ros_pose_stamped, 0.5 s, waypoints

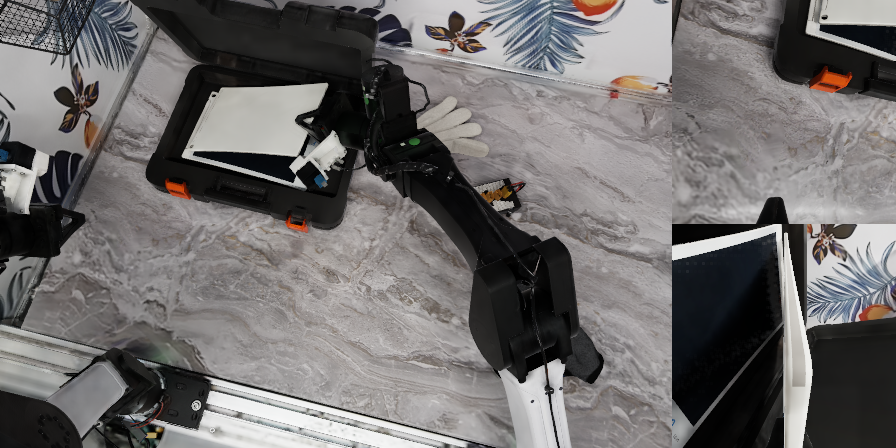R 478 157 119, 23 88 -41, 9 40 91, 5. L 217 438 150, 55 -17 -82, 10 -96 26, 0. Camera 93 9 752, 32 8 -94, 23 -97 0
right_pose: {position: {x: 0.4783, y: 0.1571, z: 0.1191}, orientation: {x: 0.102, y: 0.834, z: 0.537, w: 0.075}}
right_gripper: {position: 0.0046}
left_pose: {position: {x: 0.2173, y: 0.4377, z: 0.1504}, orientation: {x: 0.950, y: 0.085, z: 0.278, w: 0.112}}
left_gripper: {position: 0.0000}

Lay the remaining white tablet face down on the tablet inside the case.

right_pose: {position: {x: 0.4797, y: 0.1610, z: 0.1353}, orientation: {x: 0.082, y: 0.821, z: 0.558, w: 0.088}}
right_gripper: {position: 0.0000}
left_pose: {position: {x: 0.2172, y: 0.4379, z: 0.1504}, orientation: {x: 0.950, y: 0.086, z: 0.278, w: 0.112}}
